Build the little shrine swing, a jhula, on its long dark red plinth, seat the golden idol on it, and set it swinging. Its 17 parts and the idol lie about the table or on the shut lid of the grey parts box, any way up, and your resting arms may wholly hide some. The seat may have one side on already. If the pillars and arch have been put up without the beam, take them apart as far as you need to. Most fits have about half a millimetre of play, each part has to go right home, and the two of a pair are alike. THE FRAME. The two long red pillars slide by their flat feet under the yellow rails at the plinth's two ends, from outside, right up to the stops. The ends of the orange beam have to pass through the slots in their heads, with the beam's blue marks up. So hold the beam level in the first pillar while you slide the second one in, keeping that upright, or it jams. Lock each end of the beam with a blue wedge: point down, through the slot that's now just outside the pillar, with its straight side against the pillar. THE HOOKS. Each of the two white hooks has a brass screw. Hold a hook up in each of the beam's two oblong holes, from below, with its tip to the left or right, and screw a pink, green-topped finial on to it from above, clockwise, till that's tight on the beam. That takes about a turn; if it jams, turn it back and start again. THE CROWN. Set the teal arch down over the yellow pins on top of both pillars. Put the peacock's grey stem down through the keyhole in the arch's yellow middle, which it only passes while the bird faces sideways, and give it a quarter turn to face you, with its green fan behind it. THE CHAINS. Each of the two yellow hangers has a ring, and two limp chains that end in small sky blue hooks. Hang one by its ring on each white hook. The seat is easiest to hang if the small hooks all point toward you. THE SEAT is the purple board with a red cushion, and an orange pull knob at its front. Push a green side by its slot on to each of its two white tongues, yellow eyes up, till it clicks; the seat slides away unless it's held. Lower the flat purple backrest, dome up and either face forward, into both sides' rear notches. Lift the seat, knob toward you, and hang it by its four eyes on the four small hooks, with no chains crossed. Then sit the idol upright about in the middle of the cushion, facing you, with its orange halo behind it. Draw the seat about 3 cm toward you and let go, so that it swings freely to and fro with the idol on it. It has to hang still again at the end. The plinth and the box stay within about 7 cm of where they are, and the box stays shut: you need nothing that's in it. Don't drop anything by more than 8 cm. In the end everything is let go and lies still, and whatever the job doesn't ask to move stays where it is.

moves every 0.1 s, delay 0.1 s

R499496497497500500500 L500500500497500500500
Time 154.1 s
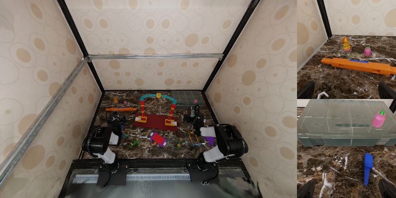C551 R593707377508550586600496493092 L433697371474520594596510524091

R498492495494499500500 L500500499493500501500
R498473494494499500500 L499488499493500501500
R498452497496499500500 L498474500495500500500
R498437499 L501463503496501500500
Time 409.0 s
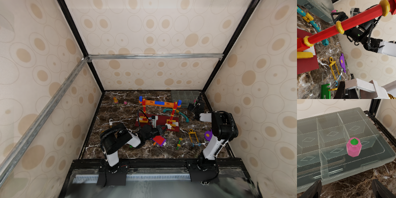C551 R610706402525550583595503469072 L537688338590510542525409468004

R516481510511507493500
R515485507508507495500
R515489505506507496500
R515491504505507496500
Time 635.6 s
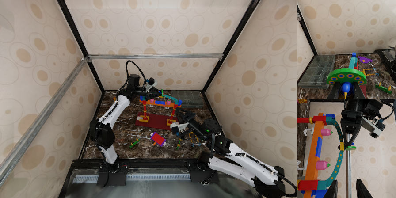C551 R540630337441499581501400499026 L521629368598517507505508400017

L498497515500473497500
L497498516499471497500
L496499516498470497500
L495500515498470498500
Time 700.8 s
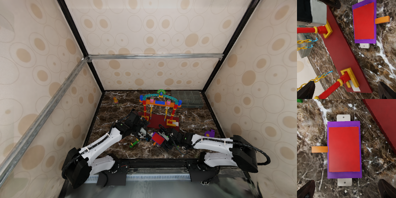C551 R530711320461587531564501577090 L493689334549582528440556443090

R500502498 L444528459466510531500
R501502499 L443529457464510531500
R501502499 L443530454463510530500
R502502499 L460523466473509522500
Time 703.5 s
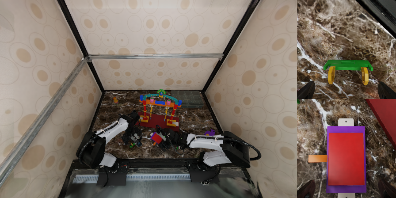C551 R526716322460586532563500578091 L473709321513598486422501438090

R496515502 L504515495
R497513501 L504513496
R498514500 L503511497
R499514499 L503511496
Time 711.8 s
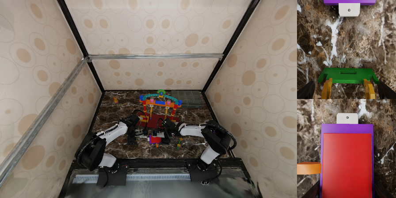C551 R522723326451587498499502600067 L474714326517599500501500400090

L514473500500504487500
L514477501501505479500
L513485499502506474500
L511489498503507471500
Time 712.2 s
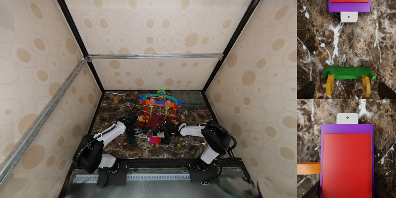C551 R522723326451587498499502600067 L475710327532595502502501400090

L511491496503508469500
L512489498503508468500
L513487500504508467500
L512486499505508467500
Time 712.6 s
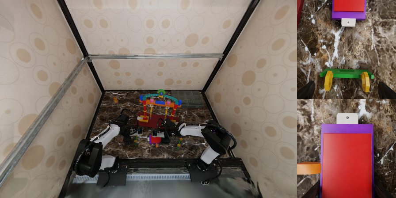C551 R522723326451587498499502600067 L473711327551586501503499400090

L511485499505508467500
L510486495504507467500
L510485493502506467500
L509485494503505469500
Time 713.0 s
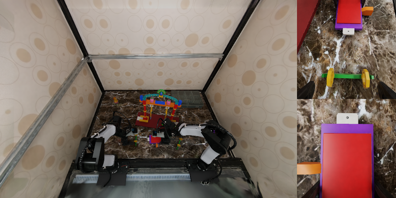C551 R522723326451587498499502600067 L472711326573568501503498400090

L508485498504504471500
L508485499505503477500
L507488498504503483500
L506490498503502489500
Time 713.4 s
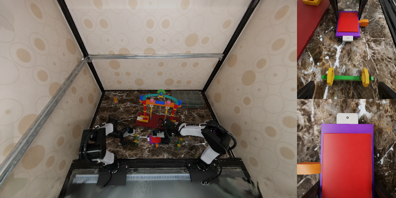C551 R522723326451587498499502600067 L472711327582557501501501400090

L504494498501501492500
L504494498500500493500
L505493498499500493500
L505492498499500493500
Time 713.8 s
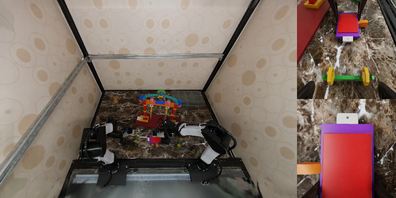C551 R522723326451587498499502600067 L472712327583556501501501400090

L506491498500500493500
L506491499500500493500
L506491499500500493500
L505491498500500494500
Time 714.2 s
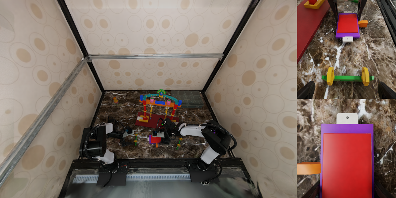C551 R522723326451587498499502600067 L472711327584554501501502400090

L504493498499500496500
L502496498
L501498499
hold
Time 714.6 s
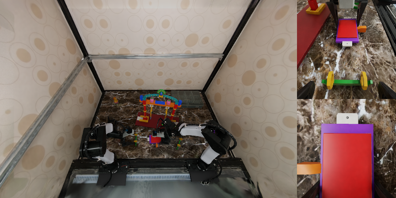C551 R522723326451587498499502600067 L473709326586551501501501400090

hold
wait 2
L503501504503500501500
L505502507505500501500
L509503507505500501500
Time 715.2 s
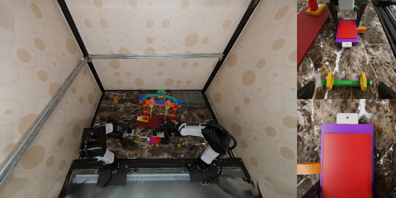C551 R522723326451587498499502600067 L474710327586551502501502400090

L511504505504500500500
L510503504
L507504504501499500500
L505505503
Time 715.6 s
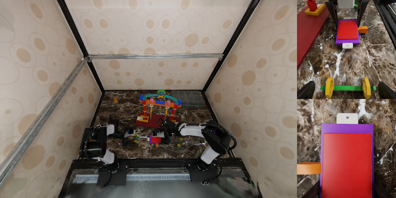C551 R522723326451587498499502600067 L476711327586551502500503400090

L505506501500499500500
L504506498498500500500
L503504498497500500500
L502503499
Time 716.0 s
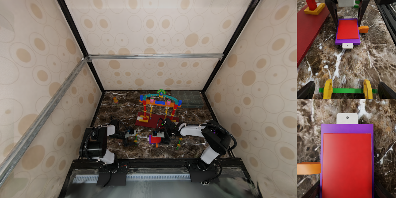C551 R522723326451587498499502600067 L477713327586551502501502400090

L502502499
L502502500
L502502500
L502502500
hold
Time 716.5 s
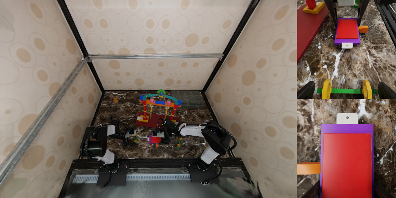C551 R522723326451587498499502600067 L477713326586551501501500400090

hold
hold
L500501499500500500460
L500500499500500500460
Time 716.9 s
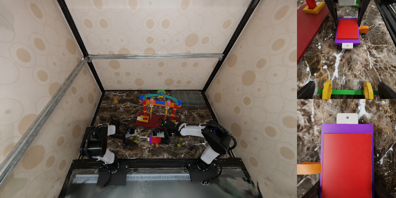C551 R522723326451587498499502600067 L477713327586551501501500400064

L500500499500500500473
L500500499500500500487
L500500499500500500488
L500500500500500500488
